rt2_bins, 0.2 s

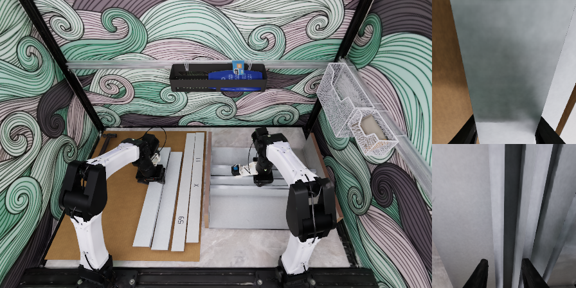R 335 -238 126, 6 2 -100, 100 0 6, 38. L 370 195 51, 0 -10 -100, -4 -99 10, 61. Camera -127 -75 895, 65 1 -76, 0 -100 -1

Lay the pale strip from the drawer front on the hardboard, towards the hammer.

0 128 129 128 128 128 129 152 128 128 128 126 128 129 132
